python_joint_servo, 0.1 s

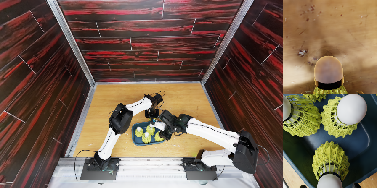R joints 50 76 54 -50 -4 -12, 167 -77 125, 13 29 -95, 90 -44 -1, 48. L joints -45 131 106 -59 6 -40, 319 -30 43, -1 -14 -99, -9 -99 14, 48. Camera -118 45 884, 63 2 -77, 0 -100 -2
right.servo_j([0.880, 1.330, 0.949, -0.869, -0.076, -0.207])
right.gripper.move(0.048)
left.servo_j([-0.782, 2.281, 1.842, -1.034, 0.103, -0.695])
left.gripper.move(0.048)

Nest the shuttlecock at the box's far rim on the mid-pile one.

right.servo_j([0.856, 1.336, 1.149, -1.128, -0.133, -0.240])
right.gripper.move(0.049)
left.servo_j([-0.695, 2.180, 1.903, -1.021, 0.238, -0.500])
left.gripper.move(0.043)
